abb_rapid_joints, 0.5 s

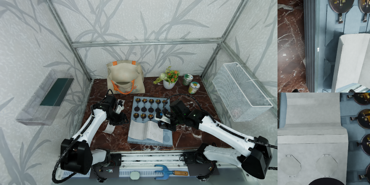R joints 40 66 49 -40 -23 -31, 174 -65 155, 10 62 -78, 98 -19 -3, 34. L joints -11 75 55 -63 28 -10, 205 179 129, 0 -49 -87, -7 -87 49, 47. Camera -106 65 881, 60 1 -80, -2 -100 -3
T_ROB_R: MoveAbsJ [40.2,66.4,49.3,-40.1,-23.1,-31.3], vmax, fine, tool0;
T_ROB_R: g_MoveTo 34.2;
T_ROB_L: MoveAbsJ [-11.1,74.9,54.9,-62.5,27.6,-10.1], vmax, fine, tool0;
T_ROB_L: g_MoveTo 47.4;

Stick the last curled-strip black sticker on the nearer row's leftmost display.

T_ROB_R: MoveAbsJ [52.5,94.0,78.6,-52.3,-3.3,10.5], vmax, fine, tool0;
T_ROB_R: g_MoveTo 29.7;
T_ROB_L: MoveAbsJ [15.7,52.4,43.2,-68.7,26.5,-24.6], vmax, fine, tool0;
T_ROB_L: g_MoveTo 48.3;
